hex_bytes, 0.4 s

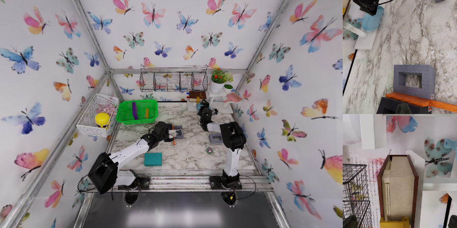R 277 703 692, 12 4 99, 1 100 -4, 91. L 20 703 416, 62 55 56, 20 59 -79, 0. Camera 888, 0 77 64, 100 0 0

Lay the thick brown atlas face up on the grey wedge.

7FA8097FE7F08037F30B3800800800800800800FFF
